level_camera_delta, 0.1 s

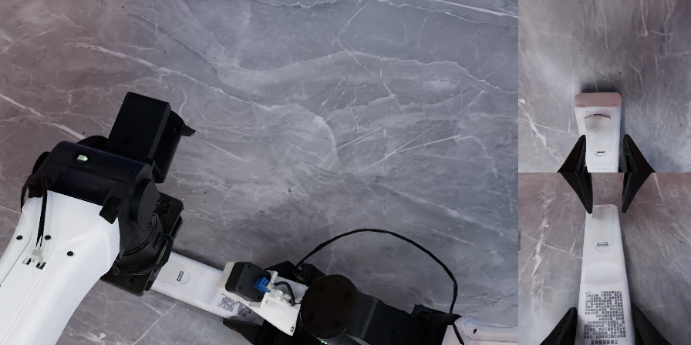R -18 749 97, -76 59 28, 37 3 93, 48. L -128 716 146, -2 100 0, 39 1 92, 36. Camera 768, 0 95 32, 100 0 0

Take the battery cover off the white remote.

R501502500499501500456 L497514498500498500500
